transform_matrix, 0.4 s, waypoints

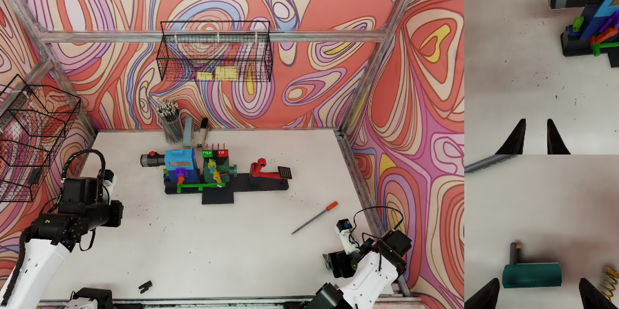R 140 -397 51, 39 5 -92, 19 -98 3, 82. L 253 285 181, 61 -4 -79, -8 -100 -1, 22. Camera -129 -56 880, 64 0 -77, -1 -100 0
right matrix: 0.903 0.191 0.385 0.140 0.188 -0.981 0.046 -0.397 0.387 0.031 -0.922 0.051; gripper: 0.082
left matrix: 0.788 -0.077 0.611 0.253 -0.066 -0.997 -0.041 0.285 0.612 -0.008 -0.791 0.181; gripper: 0.022

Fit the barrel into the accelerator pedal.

right matrix: 0.901 0.204 0.382 0.140 0.194 -0.979 0.063 -0.391 0.387 0.017 -0.922 0.021; gripper: 0.081
left matrix: 0.788 -0.078 0.610 0.253 -0.068 -0.997 -0.041 0.285 0.612 -0.009 -0.791 0.181
